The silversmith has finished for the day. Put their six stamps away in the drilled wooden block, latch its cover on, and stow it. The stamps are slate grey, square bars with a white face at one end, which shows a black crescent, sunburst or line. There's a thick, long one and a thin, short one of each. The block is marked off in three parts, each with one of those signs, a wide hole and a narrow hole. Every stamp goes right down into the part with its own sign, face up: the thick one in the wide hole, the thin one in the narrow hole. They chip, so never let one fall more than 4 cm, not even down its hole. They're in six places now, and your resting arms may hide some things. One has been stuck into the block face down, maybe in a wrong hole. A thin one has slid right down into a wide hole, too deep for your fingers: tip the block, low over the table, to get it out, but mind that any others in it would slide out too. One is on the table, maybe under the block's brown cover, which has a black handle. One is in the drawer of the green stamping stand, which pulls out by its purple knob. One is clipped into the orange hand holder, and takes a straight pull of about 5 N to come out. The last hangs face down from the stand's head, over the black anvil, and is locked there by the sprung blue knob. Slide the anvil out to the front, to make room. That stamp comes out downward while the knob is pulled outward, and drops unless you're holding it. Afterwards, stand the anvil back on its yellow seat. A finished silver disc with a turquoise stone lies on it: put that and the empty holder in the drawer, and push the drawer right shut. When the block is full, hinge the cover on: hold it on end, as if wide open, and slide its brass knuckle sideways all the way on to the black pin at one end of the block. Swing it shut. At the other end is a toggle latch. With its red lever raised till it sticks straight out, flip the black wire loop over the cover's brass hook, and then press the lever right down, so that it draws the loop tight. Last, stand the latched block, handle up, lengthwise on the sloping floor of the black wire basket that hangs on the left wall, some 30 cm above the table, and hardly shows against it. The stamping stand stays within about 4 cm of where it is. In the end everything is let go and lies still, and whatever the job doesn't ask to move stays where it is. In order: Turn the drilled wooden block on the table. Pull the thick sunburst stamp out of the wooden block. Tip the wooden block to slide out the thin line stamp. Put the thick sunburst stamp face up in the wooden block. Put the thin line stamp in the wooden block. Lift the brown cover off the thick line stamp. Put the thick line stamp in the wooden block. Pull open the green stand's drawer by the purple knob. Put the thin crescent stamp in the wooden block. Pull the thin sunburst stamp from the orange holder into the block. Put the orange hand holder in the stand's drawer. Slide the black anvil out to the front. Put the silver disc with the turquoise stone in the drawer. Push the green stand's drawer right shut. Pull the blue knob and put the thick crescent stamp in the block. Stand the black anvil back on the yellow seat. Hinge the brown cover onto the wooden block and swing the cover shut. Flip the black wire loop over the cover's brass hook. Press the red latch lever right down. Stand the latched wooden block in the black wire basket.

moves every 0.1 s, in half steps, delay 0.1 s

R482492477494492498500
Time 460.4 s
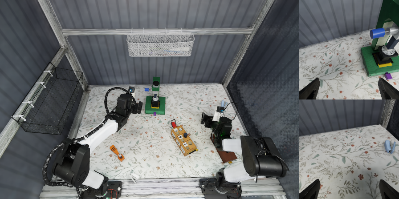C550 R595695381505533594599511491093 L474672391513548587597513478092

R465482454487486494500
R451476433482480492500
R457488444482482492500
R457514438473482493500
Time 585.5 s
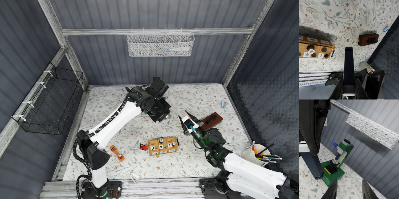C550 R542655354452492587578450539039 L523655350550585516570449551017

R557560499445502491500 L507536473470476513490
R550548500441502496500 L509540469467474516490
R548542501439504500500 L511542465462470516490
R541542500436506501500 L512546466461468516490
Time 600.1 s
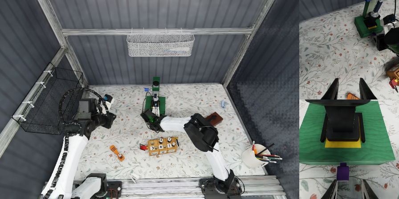C550 R510714390509565575599497490039 L451660356529570565592500460031

R486492527505498504500
R489494526
R486492522505498504500
R486488518503498503500
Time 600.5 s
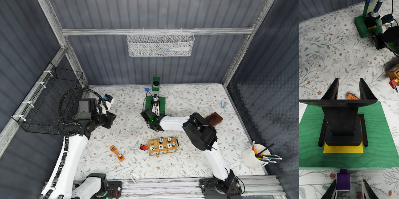C550 R510716392509565576599497490039 L451660356529570565592500460031

R485484515502498505500
R486480513504498506500
R487482510
R487484510503498503495
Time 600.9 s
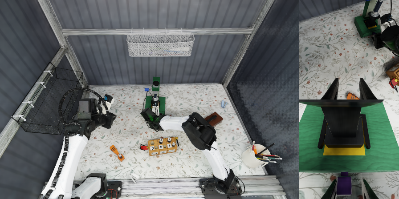C550 R509716393509565576599498490039 L451660356529571565592500460031

R488484508503498503495
R488484508503498503494
R493490506501498503494
R497494503500498500494
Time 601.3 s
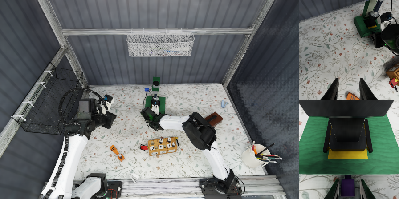C550 R508715394508564576600499491032 L451661356529571565592500460031

R497496501500500500494
R499496502500500500494
R502498501500500500494
R503502497500500500494
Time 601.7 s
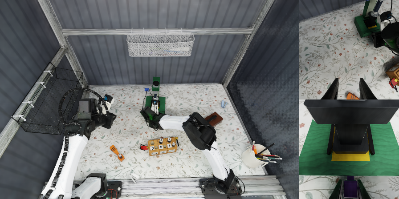C550 R507714395507564577600500491023 L451661356529571565592500460031

R503502497500500500494
R503502497500500500494
R502502496500500500494
R502502496500500500495
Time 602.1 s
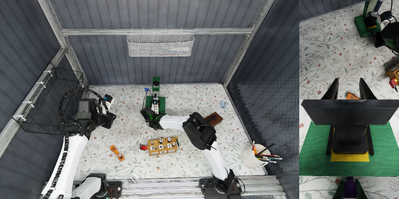C550 R508714395507564577600500491018 L451661356529571565592500460031

R502502496500500500495
R502502496500500500507
R502502496
hold
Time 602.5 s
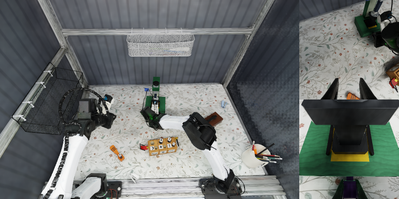C550 R508714395507564577600500491018 L451661356528571565592500460031

hold
hold
hold
hold
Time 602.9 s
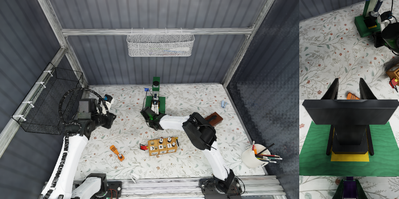C550 R508714395507563577600500491018 L451661356528571565592500460031

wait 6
R496498468489500500500
R489492439478498499500
R494492443480500500500
R493492431475500502500
R493494430473500501500
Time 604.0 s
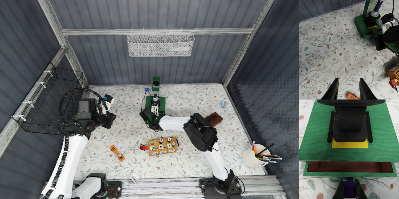C550 R507714389507569572600499491018 L451661356528571565592500460031

R496492439478500501500
R495494441478500501500
R495494446480500502500
R494492447481500503500
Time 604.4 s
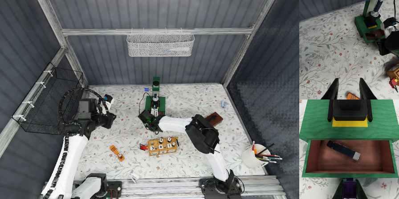C550 R507715381506576565600499491018 L451661356528571565592500460031

R495492452484500502500
R494494458488500502500
R495496465491500500500
R496498470493500501500
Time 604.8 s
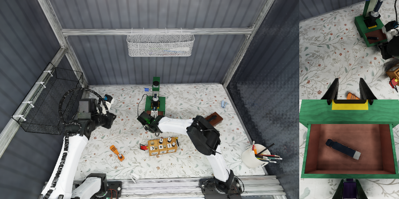C550 R506715375506580560600499491018 L451661356528571565592500460031

R495498472
R496500470
R496502470
R495502476
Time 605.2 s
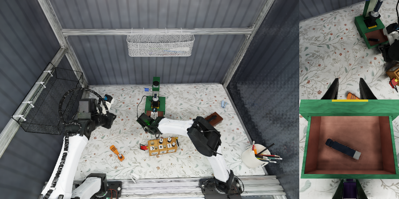C550 R506715372506581559600499491018 L451661356528571565592500460031

R496502483
R497502488
R498502490
R496502489
R498502490
R498502490
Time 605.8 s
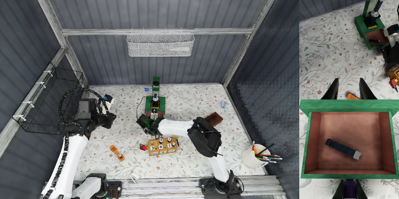C550 R506715371506581559600500491018 L451661356528571565592500460031

R497502492
R498502495
R499502497
hold
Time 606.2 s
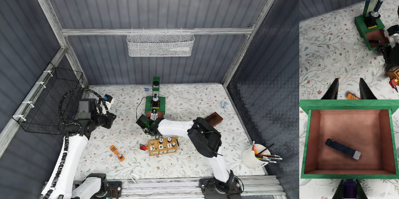C550 R506715370506581558600499491018 L451661356528571565592500460031

hold
R500502500500500500523
R500500500500500500523
R501498503501498498514
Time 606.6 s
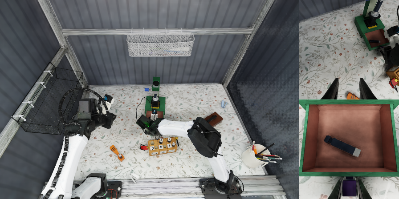C550 R506716368506583556600499491033 L451661356528571565592500460031

R496490514506498501500
R495490515506498501500
R495490515506500501500
R496490514506500501500
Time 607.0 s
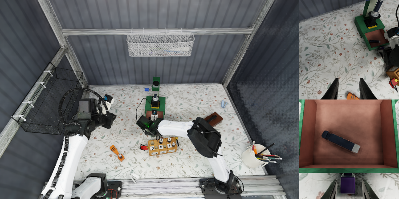C550 R506716367506583555600499491040 L451661356528571565592500460031

R496490514506500501500
R494462493506500501500
R495434472
R498420480501488498500
